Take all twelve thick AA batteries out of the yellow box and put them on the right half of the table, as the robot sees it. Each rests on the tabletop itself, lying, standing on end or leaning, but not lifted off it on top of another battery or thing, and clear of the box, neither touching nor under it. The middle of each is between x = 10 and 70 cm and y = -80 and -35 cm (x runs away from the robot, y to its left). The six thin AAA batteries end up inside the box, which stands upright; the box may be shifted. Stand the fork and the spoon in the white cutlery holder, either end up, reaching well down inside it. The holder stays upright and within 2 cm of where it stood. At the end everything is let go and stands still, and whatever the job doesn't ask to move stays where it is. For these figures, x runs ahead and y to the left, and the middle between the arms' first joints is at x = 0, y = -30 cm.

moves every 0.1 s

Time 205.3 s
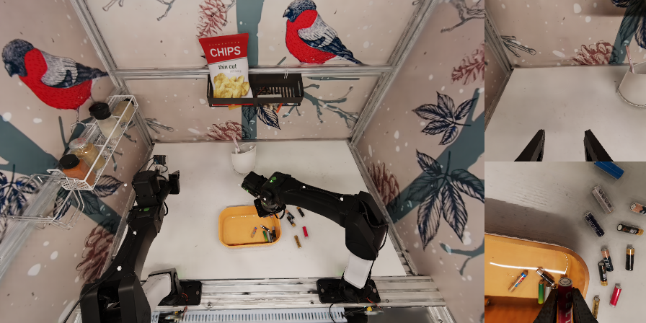C551 R527691342509596526594483529013 L430669363501543590600498499037

R500498501
hold
R500502500
R500502500
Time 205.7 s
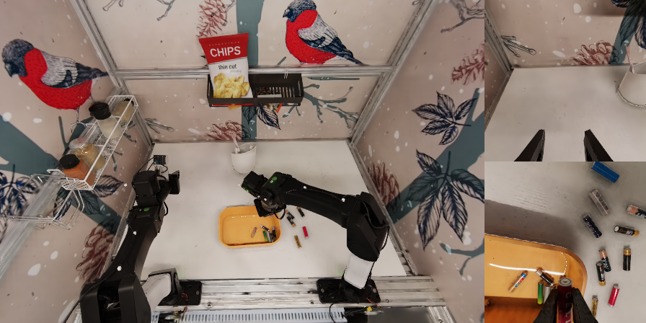C551 R527690343510596528594482529013 L430669363501543590600498499037

R500502500
R500502500
R500502500
R500502500
R500502500
R500502500
R508502498
R517502497499500501500
R540501494498500503500
R556496493498500507500
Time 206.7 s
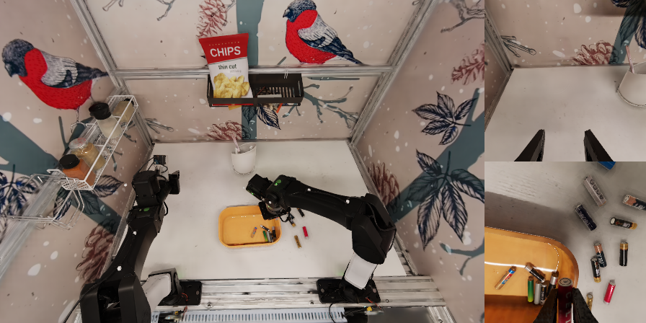C551 R534692340511596526594481529013 L430669363501543590600498499037

R569492494498499510500
R570491493498498512500
R567499491497495512500
R565507489497493511500
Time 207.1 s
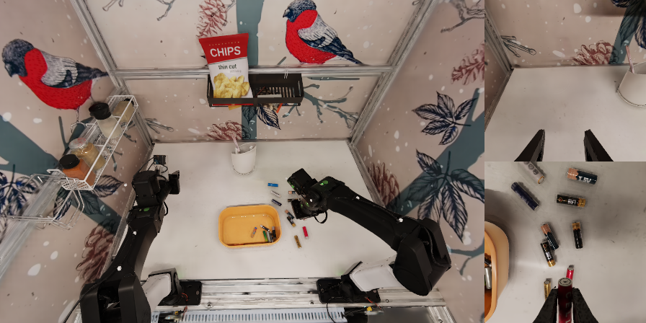C551 R558690338505597524597489523013 L430669363501543590600498499037

R547526491497491509500
R530541493498490508500
R508554499499489507500
R496557504501491507500
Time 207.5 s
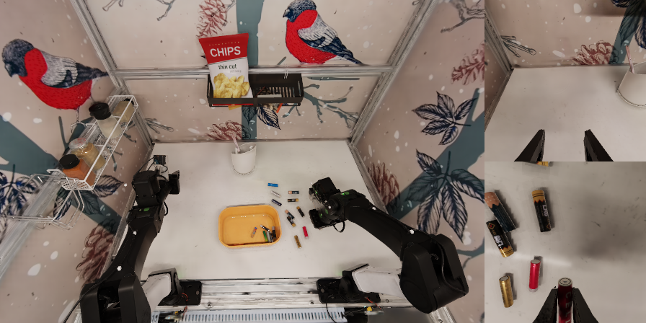C551 R574701333501598518597495524013 L430669363501543590600498499037

R491544511504493506500
R490532514505495506500
R491518515506497505500
R493513512505498505500
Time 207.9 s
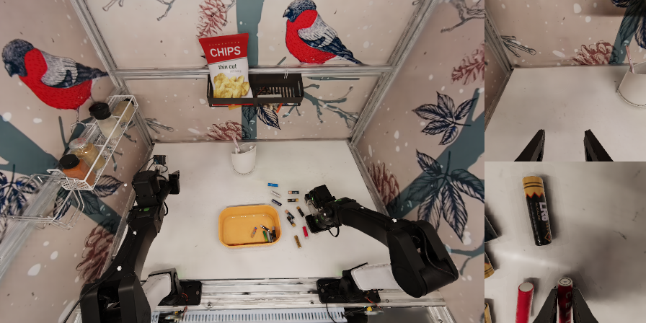C551 R573714334498598520596496529013 L430669363501543590600498499037

R495509507503498504514
R496507503501498503513
R497506500499498503509
R498505499499498503500
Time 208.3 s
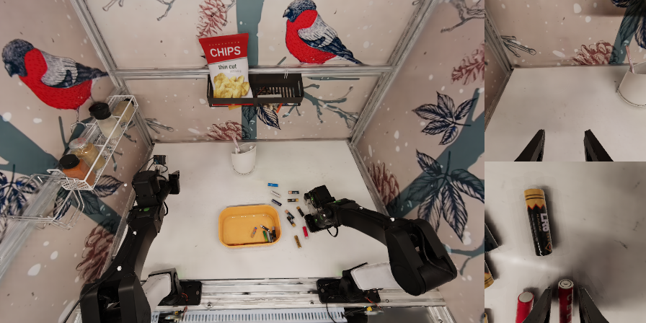C551 R573714336497597522596496529025 L430669363501543590600498499037

R498505499499498503500
R498505499499498503500
R498496498
R498487498
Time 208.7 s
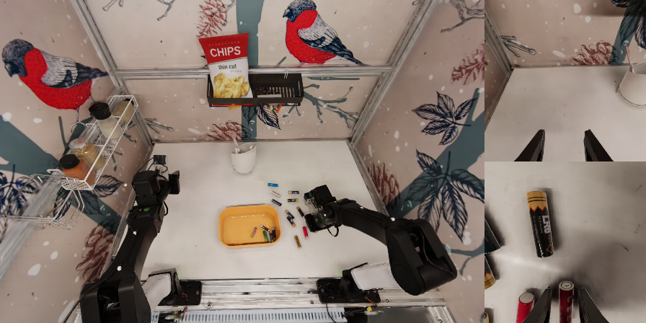C551 R573715336495597522595498530025 L430669363501543590600498499037

R498463498
R498439499
R480427499501503499484
R465432491499505497484
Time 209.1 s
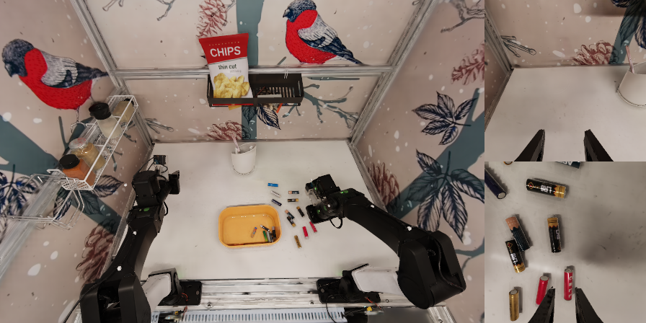C551 R568698339493596526595499530014 L430669363501543590600498499037

R446461478494510494491
R440483474492516491500
R437497477493521489500
R436497483496524489500
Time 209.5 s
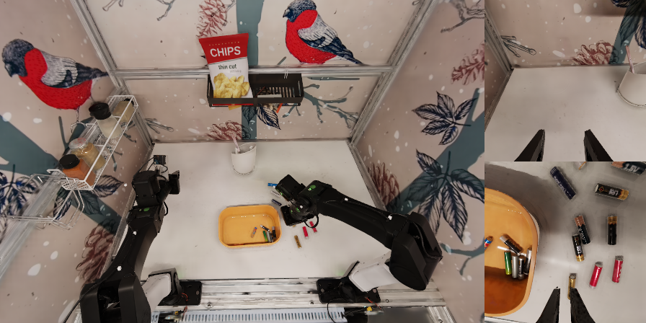C551 R544692332500598518596495528009 L430669363501543590600498499037

R439499489501525490500
R443503492503524491500
R467521494503519492500
R488536497503515494500
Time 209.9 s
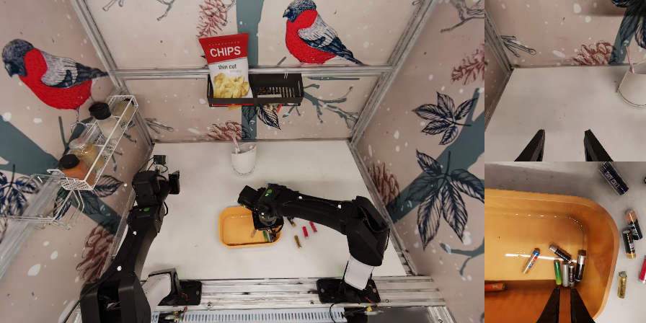C551 R524698328509598517598488514009 L430669363501543590600498499037

R510535500503511496500
R517529504504507498500
R518516507504505499500
R518506510505503500500
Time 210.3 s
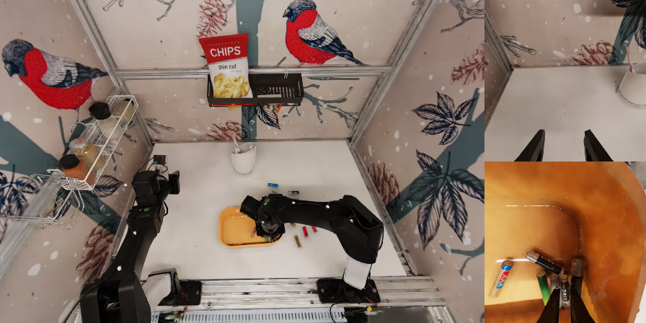C551 R529709326514598514598484508009 L430669363501543590600498499037

R512497510505502501500
R507492508505501501500
R502489507505500501500
R503490505504500500500
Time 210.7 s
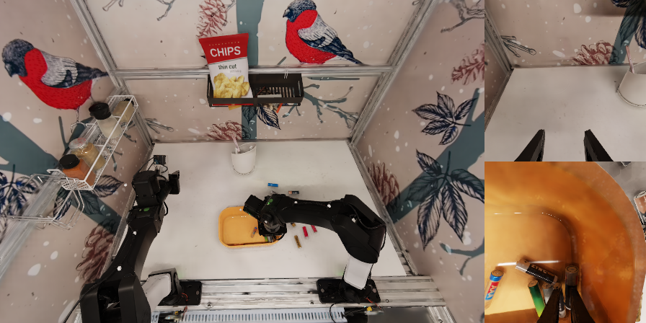C551 R530710328513598515599486507009 L430669363501543590600498499037

R504490504504500499500
R505490504504500499500
R505491503503500499500
R504494501
